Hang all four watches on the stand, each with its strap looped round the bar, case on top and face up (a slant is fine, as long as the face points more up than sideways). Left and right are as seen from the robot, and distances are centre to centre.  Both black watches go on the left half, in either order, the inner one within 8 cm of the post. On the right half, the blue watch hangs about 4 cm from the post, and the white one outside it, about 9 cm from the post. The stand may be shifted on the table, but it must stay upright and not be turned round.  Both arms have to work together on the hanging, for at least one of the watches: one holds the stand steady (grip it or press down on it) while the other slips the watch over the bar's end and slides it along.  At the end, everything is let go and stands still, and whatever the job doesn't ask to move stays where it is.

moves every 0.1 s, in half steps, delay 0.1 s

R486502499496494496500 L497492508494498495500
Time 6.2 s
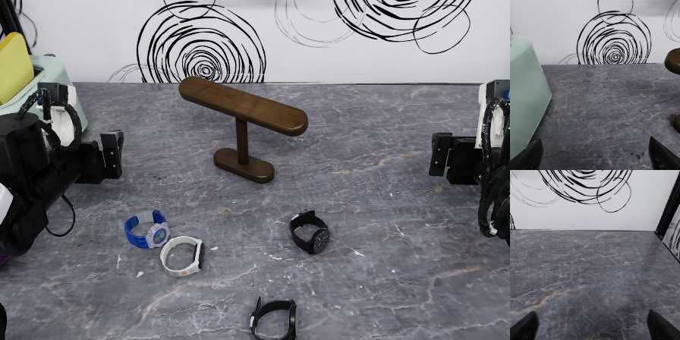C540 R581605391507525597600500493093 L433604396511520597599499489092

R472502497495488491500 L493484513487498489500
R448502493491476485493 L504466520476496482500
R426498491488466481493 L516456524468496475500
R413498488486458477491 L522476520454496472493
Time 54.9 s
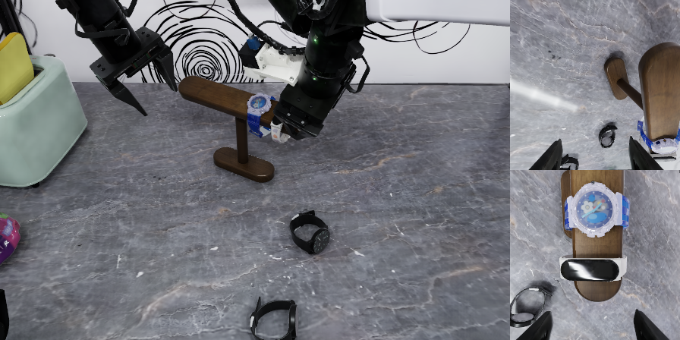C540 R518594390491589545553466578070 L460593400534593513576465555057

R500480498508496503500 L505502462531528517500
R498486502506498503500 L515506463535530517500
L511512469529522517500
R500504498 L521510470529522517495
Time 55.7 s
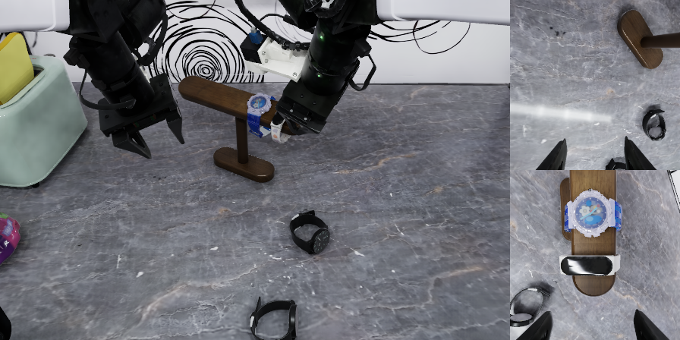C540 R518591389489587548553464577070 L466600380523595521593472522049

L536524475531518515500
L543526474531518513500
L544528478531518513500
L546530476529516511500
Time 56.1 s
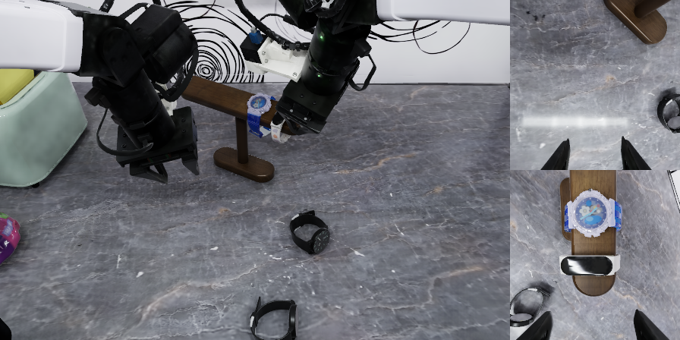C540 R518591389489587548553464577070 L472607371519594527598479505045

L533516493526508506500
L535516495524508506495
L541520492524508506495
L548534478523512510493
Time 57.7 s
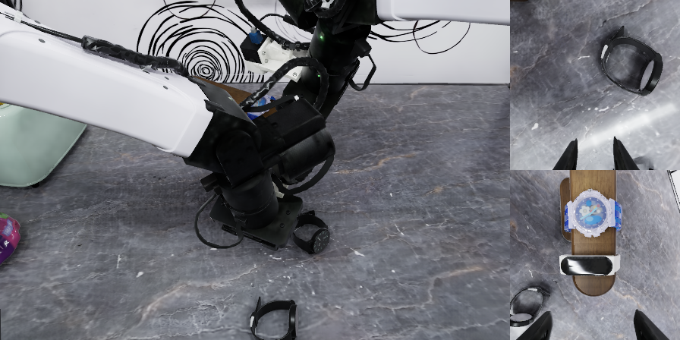C540 R518591389489587548553464577070 L502620354514593534589503454032

L501500512506498503500
L501502510
L503500508
L503496506
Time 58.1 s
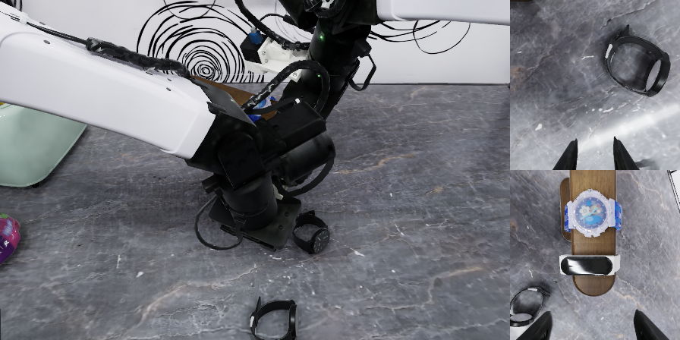C540 R518591389489587548553464577070 L501621355512593536589506454032

L506494505
L506496503
L504498502
hold
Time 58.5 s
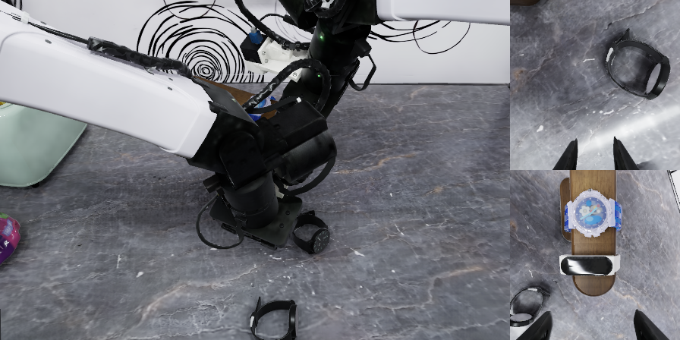C540 R518591389489587548553464577070 L501621355512592537589506454032

hold
L511506485500506502500
L523512472501514506500
L545514468503526512500
L563512468505536516500
L546506482503528512500
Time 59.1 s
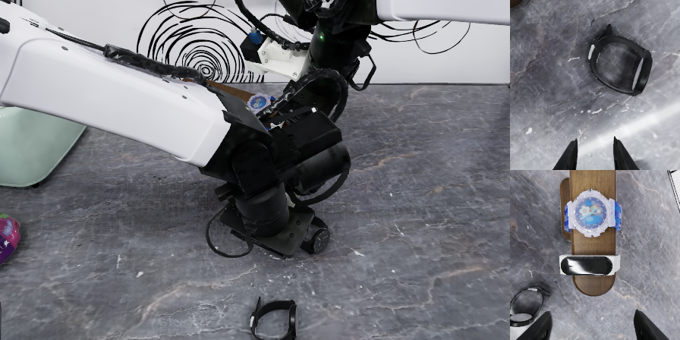C540 R518591389489587548553464577070 L506622352513592536585509448032

L532494499503524512500
L521486508503522512500
L527482513503520512500
L521486510503518512500
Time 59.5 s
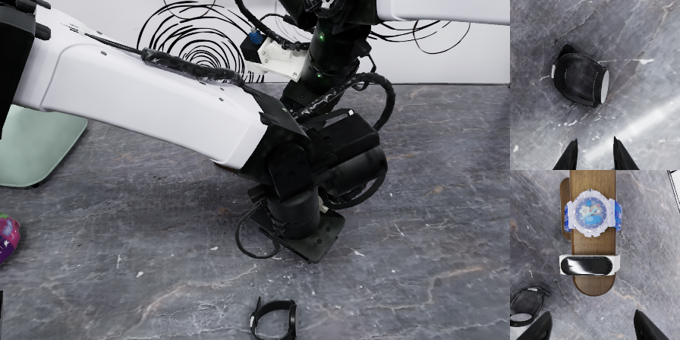C540 R518591389489587548553464577070 L515620352515592537577512437032

L509494507501516512500
L498500502501512512500
L498502502499510510500
L502500502499510510500
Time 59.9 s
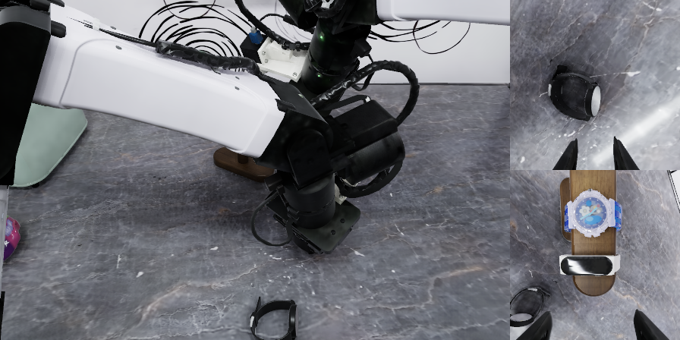C540 R518591389489587548553464577070 L519618353516591537572515432032

L506498505499510508500
L506498505501510508500
L504500502499510508500
L502502502499508508500
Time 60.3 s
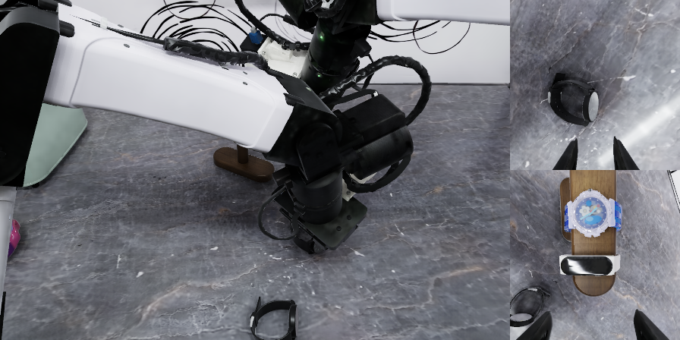C540 R518591389489587548553464577070 L521617354516591537568517429032

L498504500499504508500
L494506499497502506500
L490506497
L490506497
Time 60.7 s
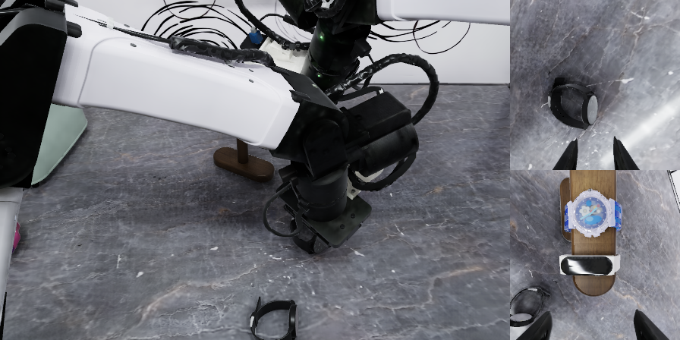C540 R518591389489587548553464577070 L522616354516591537567518428032

L492506497
L492506497
L494506497
L494504499
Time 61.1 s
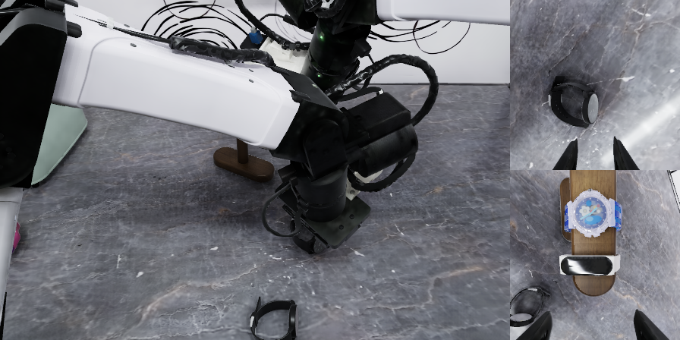C540 R518591389489587548553464577070 L522617354515592537566519428032

L496504500
L498504500
hold
hold
hold
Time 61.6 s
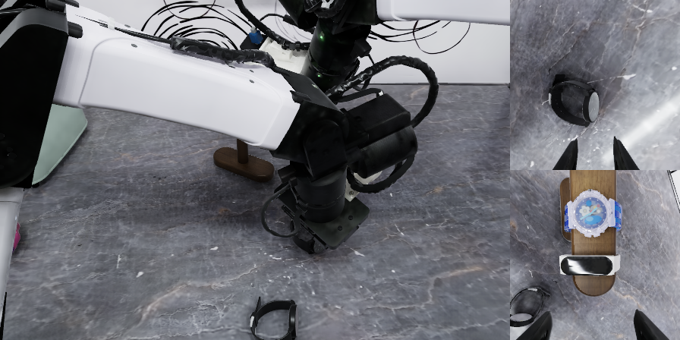C540 R518591389489587548553464577070 L521617354514592537566519427032

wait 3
R497512506 L503520510500498502500
R495524512 L504538520502494504500
R495524514 L506538521502494502500
R495528516 L510532521
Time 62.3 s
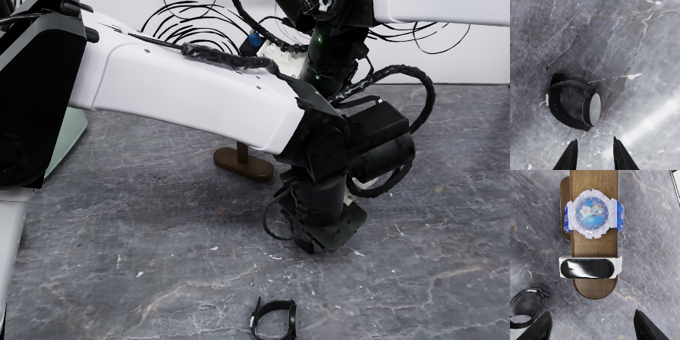C540 R517593390489587547552465577070 L520621355511593536566520428032

R497528514500498500500 L514518521505496494500
R497530514 L514516521507496495500
R499528510 L510518517504498496500
R499526508 L509518515
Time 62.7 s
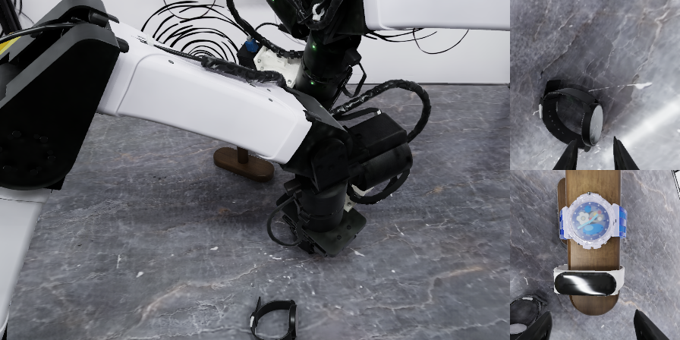C540 R516596392489587547552464577070 L521626357510593536568520429032

R499522506 L507514513
R499522508 L505514512
R499524506 L505518512
R499526506 L503522510
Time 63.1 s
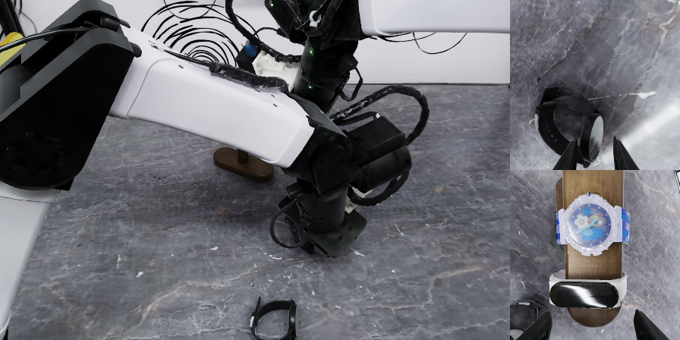C540 R516598394489587548552464577070 L522628359511592536568520429032

R500522504 L501520508
R500518502 L499514506
R502514500 L500508504
R502512500500498500495 L498506502502500500495
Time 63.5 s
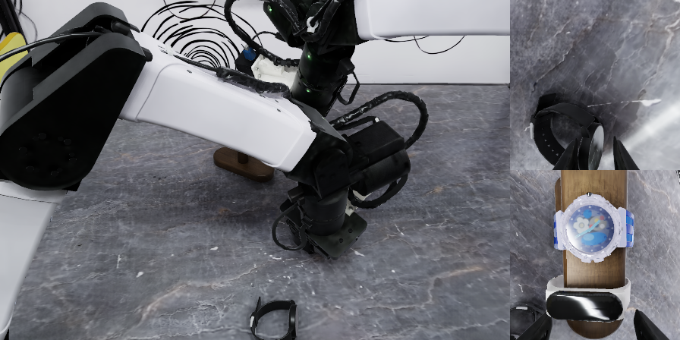C540 R515599394489587548552464577070 L523630360511592537568520430032

R502512498500498500495 L496506502502500502495
R504512498500498500490 L496506500502500502490
R502508498500498500490 L496506500502500502490
R500502500500500500490 L496504500502500502490
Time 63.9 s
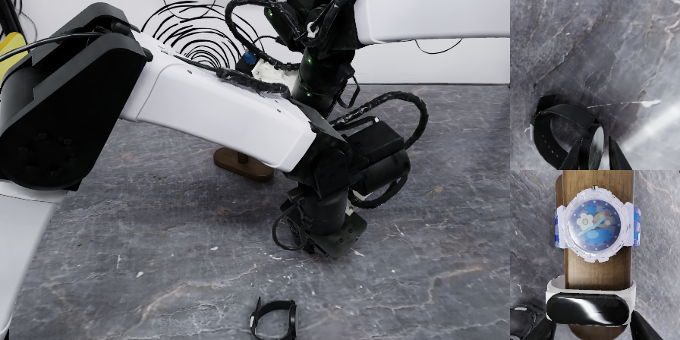C540 R516601394489587547552464578060 L523630360511592537568520429022

R498496502502500500490 L498502502502500500490
R498496502500500500490 L500500502502500500492
R500498500500500500490 L498500500502500502494
R500498498500500500490 L496500500502500502495
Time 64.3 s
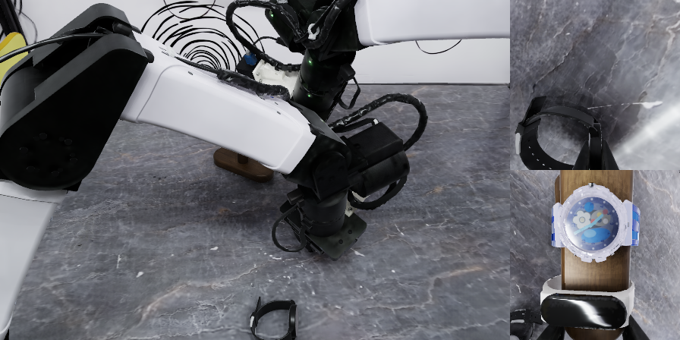C540 R516601394489587548552464578046 L523631360512592537568520430009

R498498498500500500490 L496500500500500502495
R498498498500500500495 L498500498500500502495
R500498498500500500495 L498500498500500502505
R502498500500500500495
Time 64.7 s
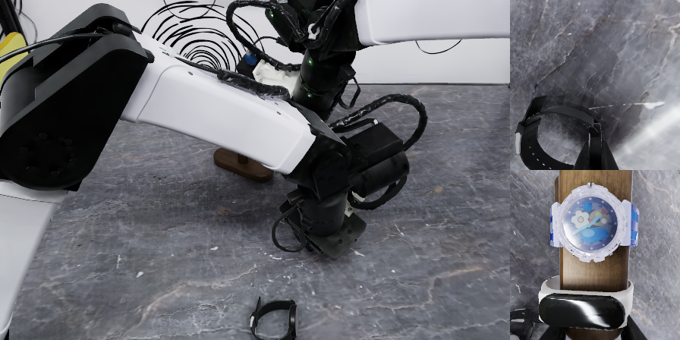C540 R516601395489587548552464578045 L523631361511592538568521430009

R500498500500500500505
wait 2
L499476490
L497452486
L491422463493502485500
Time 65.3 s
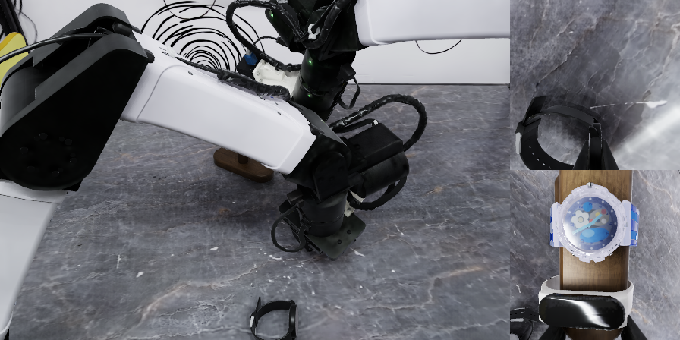C540 R516601395489587548552464578045 L522631360509592538568522430009

L491390443491504469500
L480382436488504455500
L471390439486504451500
L469416447486504451500
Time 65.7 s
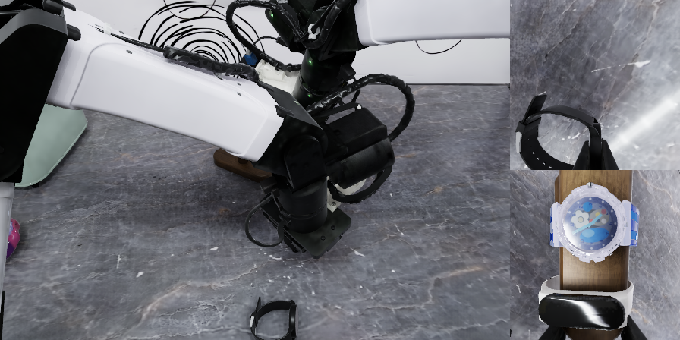C540 R516601395489587548552464578045 L515620353516593533567515427009

L463438470484502454500
L456446494484498456500
L451442514484496456500
L475448514490500461500
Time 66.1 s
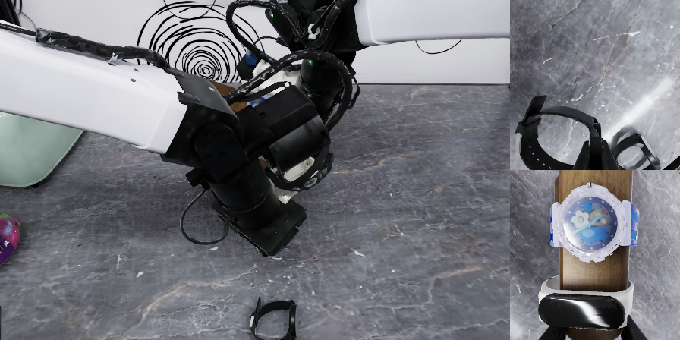C540 R516601394489587548552464578045 L503614348528592526570499428009

L480448520491502463500
L479450528491502463500
L462450541489500463500
L475450530495502467500
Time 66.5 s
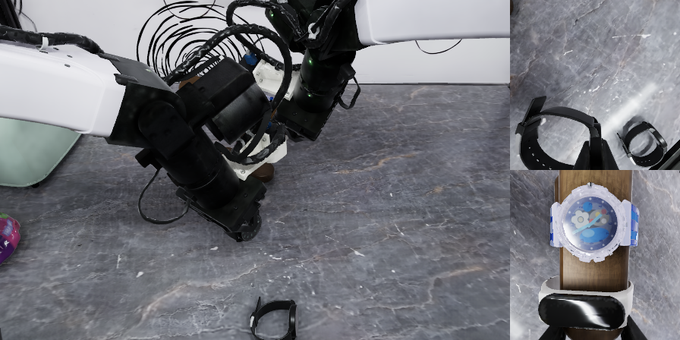C540 R516601394489587547552464578045 L494611352537590521573486433009

L481446532495506467500
L481448536495506467500
L469446549493504465500
L478448538497504470500
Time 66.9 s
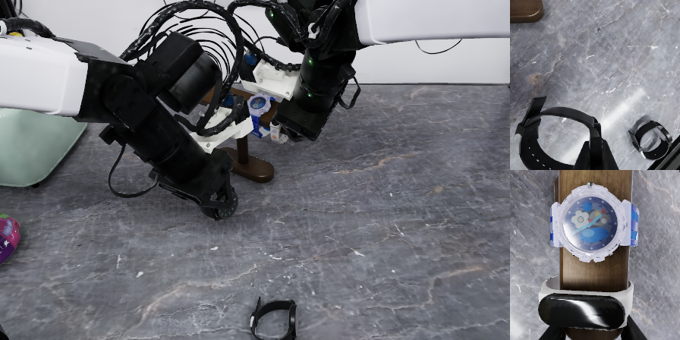C540 R516601394489587547552464578045 L487608360544588518574476438009

L488440539499508468500
L494430548501510464500
L486420567502506460500
L495434554503506466500
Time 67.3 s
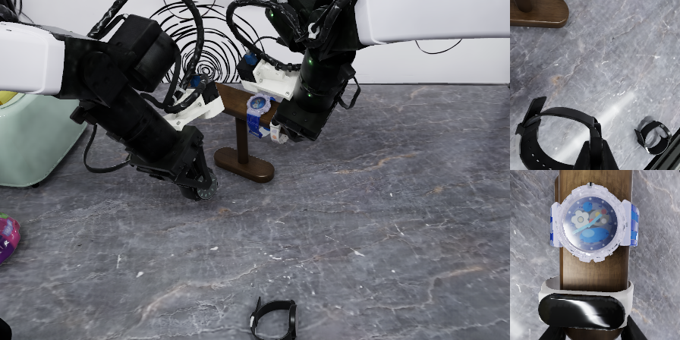C540 R516601394489587547552464578045 L480604367551584516574466442009

L500440548503508466500
L499440550501510464500
L492430570502506460500
L497434558507506465500
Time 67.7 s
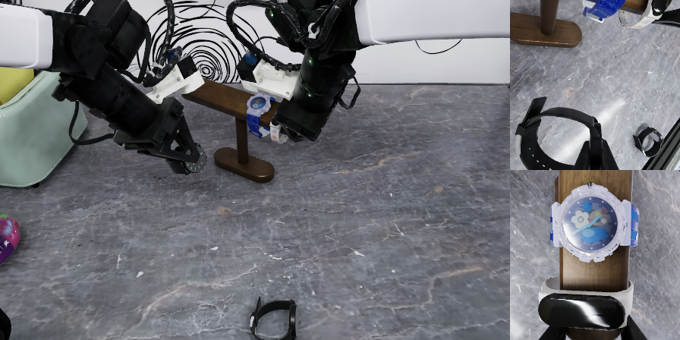C540 R516601394489587547552464578045 L475600377560579515571456446009

L499434554507508463500
L497434554508508461500
L487430575506504456500
L493438558507504463500
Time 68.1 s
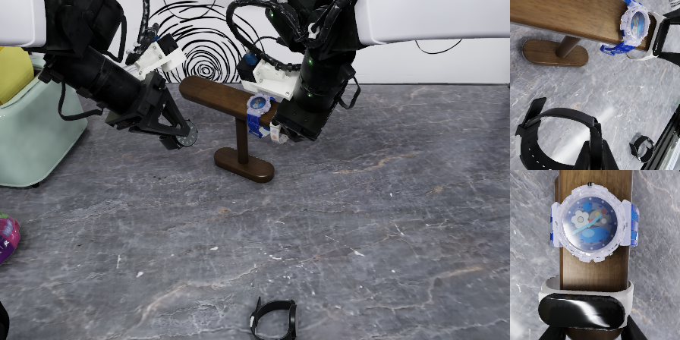C540 R516601394489587547552464578045 L471596387568571515567446449009

L493440554508506461500
L489440555508508457500
L477440572508504453500
L469450577506502452500
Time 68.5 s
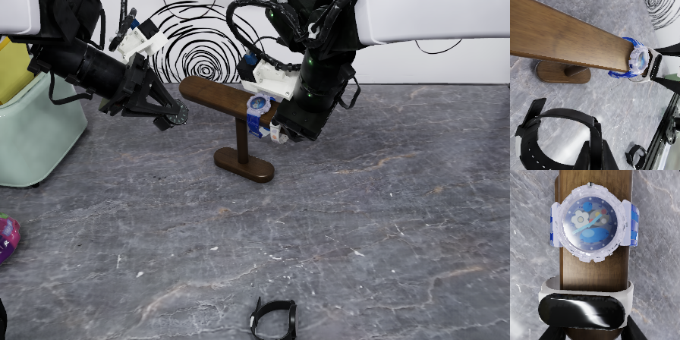C540 R516601394489587547552464578045 L467593397577562516561437452009

L471456574506504452500
L473458574506506452500
L485454549508506461500
L492458545507506463500
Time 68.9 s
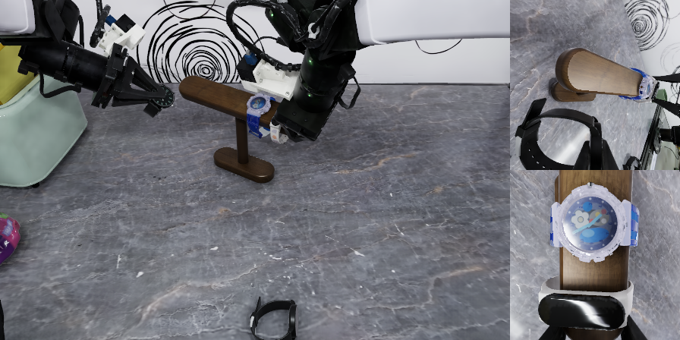C540 R516601394489587547552464578045 L460595410585550517552426458009

L498460540507508465500
L497464550509506465500
L492470543507506468500
L493468535507504470500
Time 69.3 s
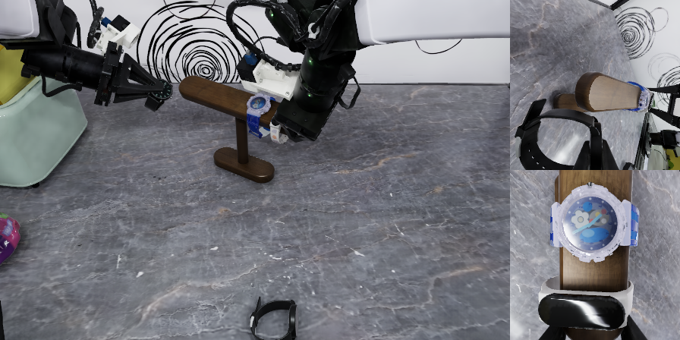C540 R516601394489587547552464578045 L458596417590541516544420459009

L497458528510504475500
L502456522510504477500
L504458520512504477500
L504460524512504477500
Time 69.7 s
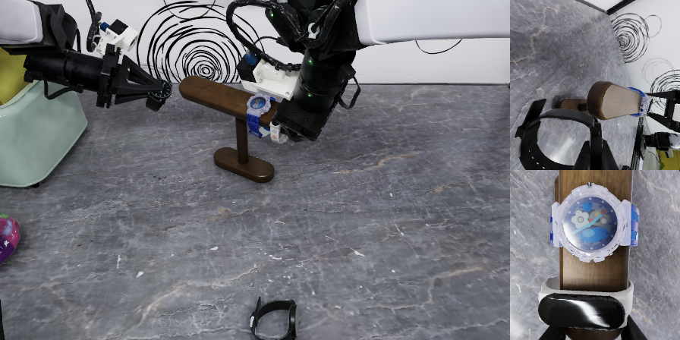C540 R516601394489587547552464578045 L457597420592536515539417461009

L504464524510504479500
L504464526510506479500
L504462524512506479500
L505460516512504481500
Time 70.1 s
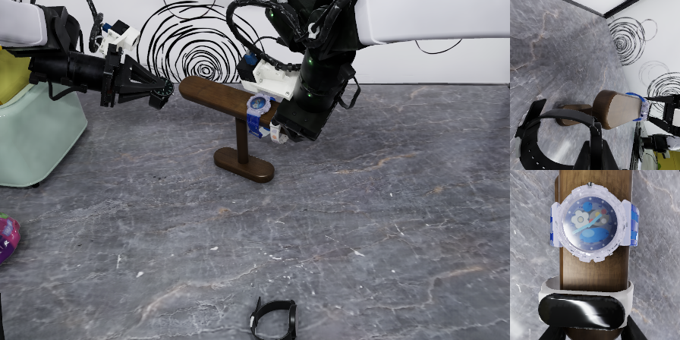C540 R516601394489587547552464578045 L458598423593533515536415461009

L503460508510504483500
L501458506511504485500
L502460504511504485500
L502460504511504485500
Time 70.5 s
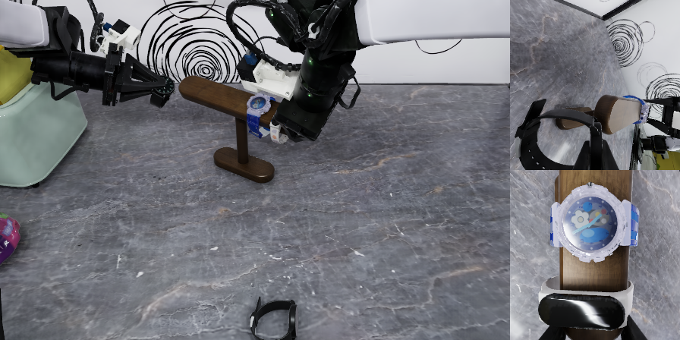C540 R516601394489587547552464578045 L458598425594532515535415461009

L502460504511504485500
L502464502509504487500
L500470502507504491500
L500476502507502495500
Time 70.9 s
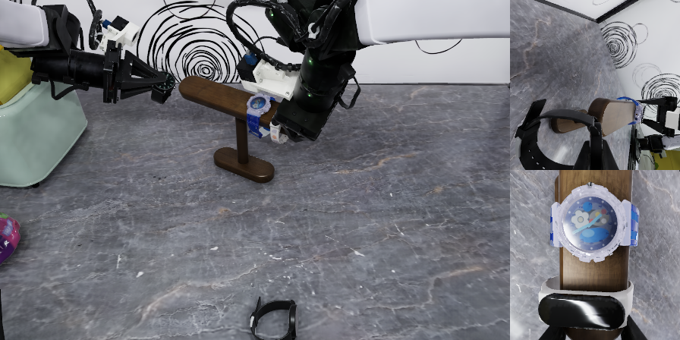C540 R516601394489587547552464578045 L458596425595527515531414459009

L500484500
L500496498
hold
hold
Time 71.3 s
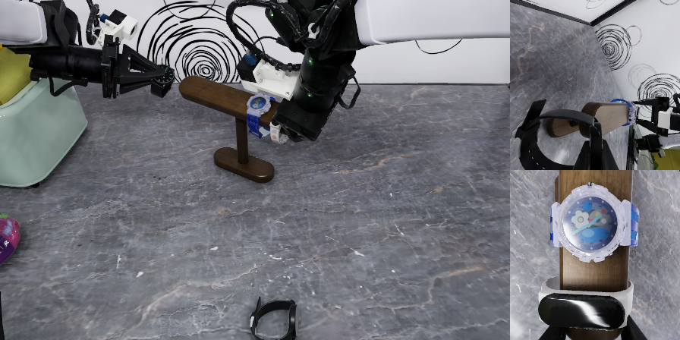C540 R516601394489587547552464578045 L458593425596525515529415457009

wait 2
L506498503500504498500
L513496507499510494500
L524496506497514492500
L534508503493516487500
L535526487487514489500
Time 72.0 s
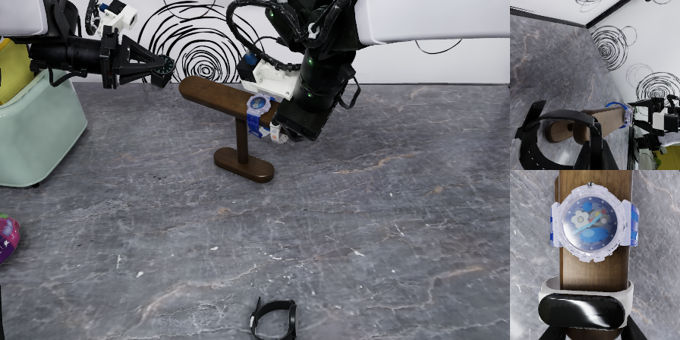C540 R516601394489587547552464578045 L458590428597522513526416452009

L534528483487514491500
L530522485489514493500
L525516486493512493500
L524518484491512493500
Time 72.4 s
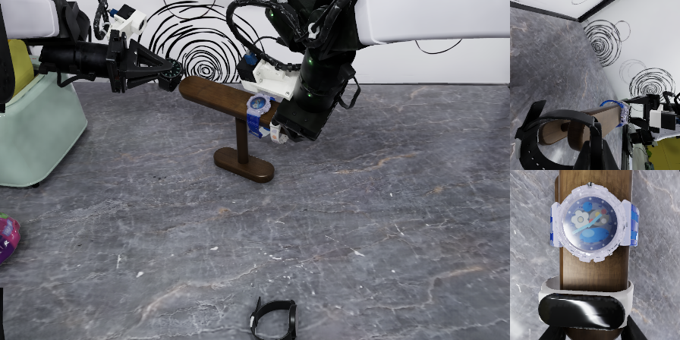C540 R516601394489587547552464578045 L462591427598519507520414453009

L526520480489510493500
L528520484489510493500
L528522482488508495500
L534520479488508497500
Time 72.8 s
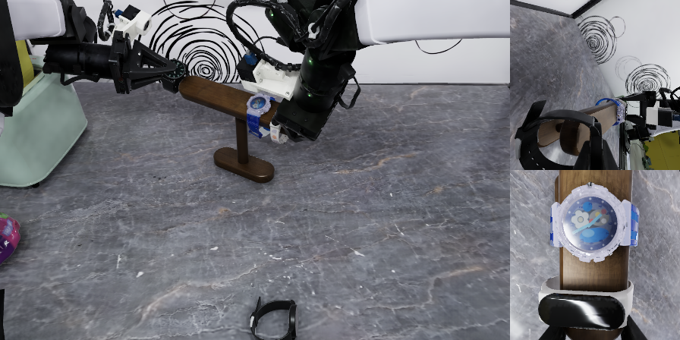C540 R516601394489587547552464578045 L464591425599517503516414453009

L540520476486508497500
L549518470484508499500
L553506469484506501500
L555492469488504503500
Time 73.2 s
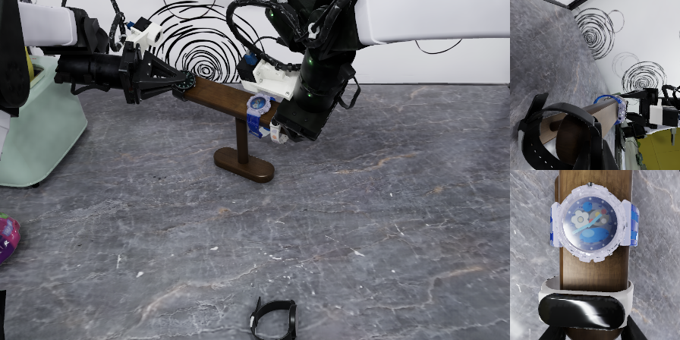C540 R516601394489587547552464578045 L468595422599515499513411457009

L557492471487504507500
L542494484491502507500
L535498491491500509500
L529502493491498511500
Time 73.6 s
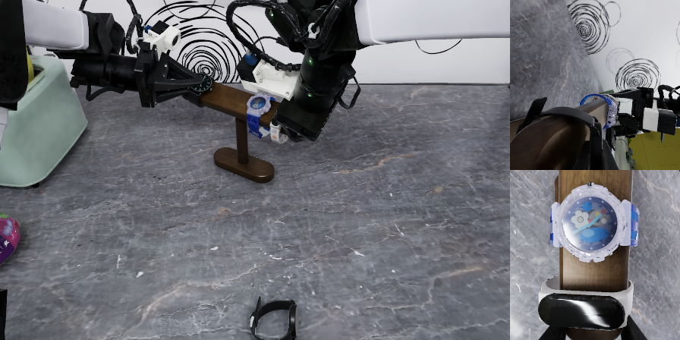C540 R516601394489587547551464578045 L476593417599515495512408462009

L527502490491498513500
L525498492495498512500
L525498492495498512500
L525500488493500511500
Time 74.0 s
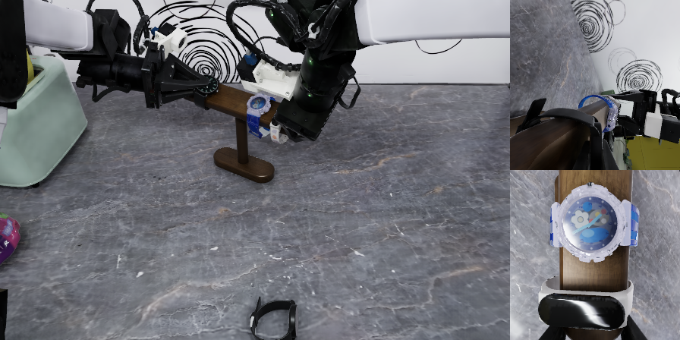C540 R516601394489587547551464578045 L479593416598517495515407465009

L525498490493500513500
L523498490495498514500
L521496492495498512500
L517496493497498510500
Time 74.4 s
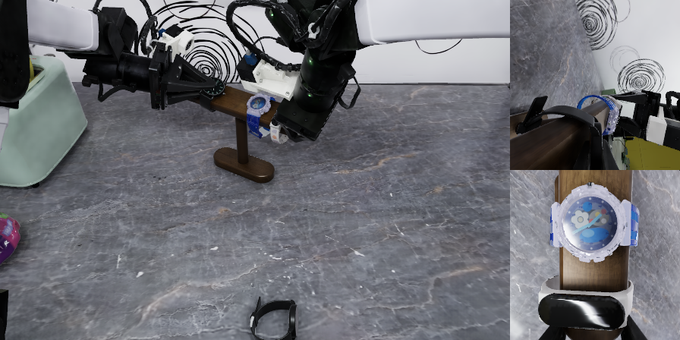C540 R516601394489587547551464578045 L481594414598520494517407468009

L512498495497498508500
L508502497497498508500
L506502497499498506500
L506500497499500506500
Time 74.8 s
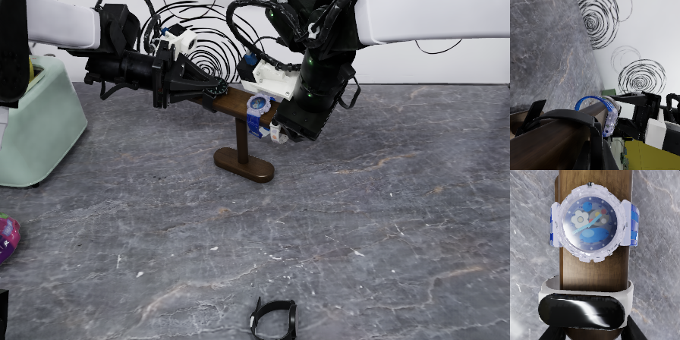C540 R516601394489587547551464578045 L482593414597522494519407469009

L506500497
L506498497
L506496499
L504496500
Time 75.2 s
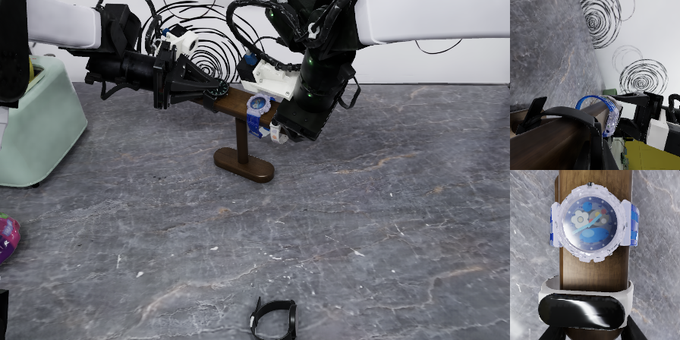C540 R516601394489587547551464578045 L483594414597523494520407470009

hold
hold
hold
hold
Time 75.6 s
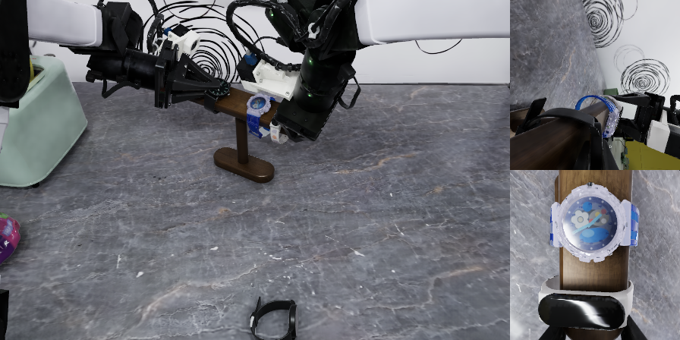C540 R516601394489587547551464578045 L483594413597525494522407470009

hold
hold
hold
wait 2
L500502500500500498514
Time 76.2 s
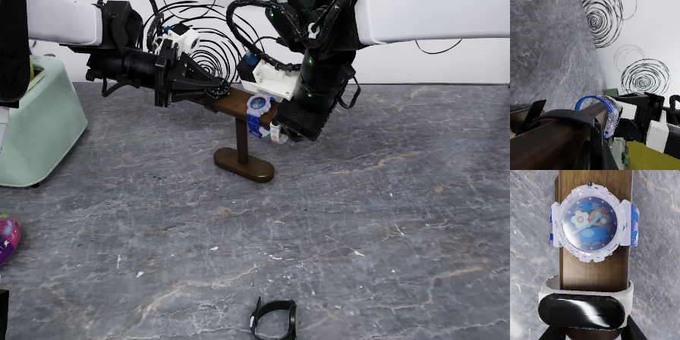C540 R516601394489587547551464578045 L483593414597525494522407470009

L500502500500500498511
L500502500500500498507
hold
L500502496
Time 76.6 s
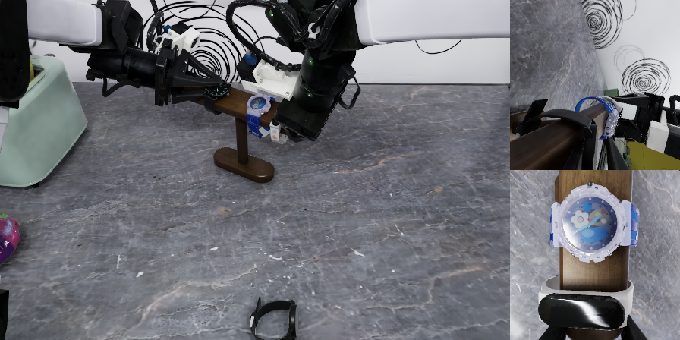C540 R516601394489587547551464578045 L483593414597524494521408468021

L500504496
L500504496497498508500
L500504496499498514500
L498504500501496530500
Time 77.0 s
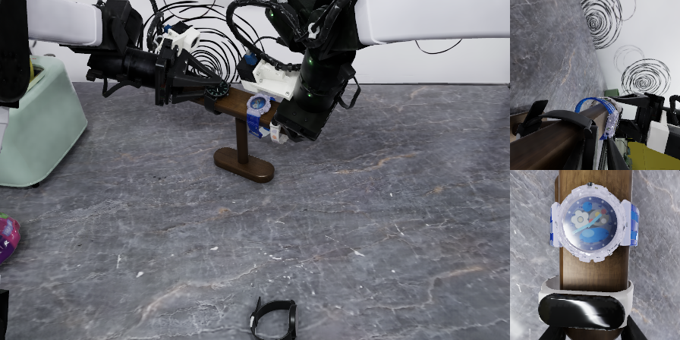C540 R516601394489587547551464578045 L483593414597524494521408468021

L498504504506494543500
L497504506509492553500
L494508503509492557500
L484504503508492549500
